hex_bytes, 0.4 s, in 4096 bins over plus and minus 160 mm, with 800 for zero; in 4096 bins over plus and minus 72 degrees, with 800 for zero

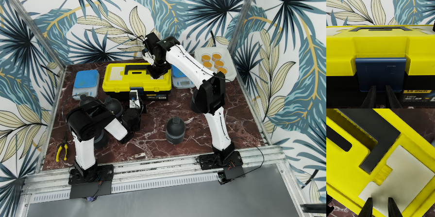R -48 658 587, -20 94 26, 78 -1 63, 20. L -151 739 517, -1 6 100, 100 0 0, 12. Camera 852, -2 86 51, 100 2 0

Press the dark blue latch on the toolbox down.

801801803800800800C857F17FF81B800800800DE0
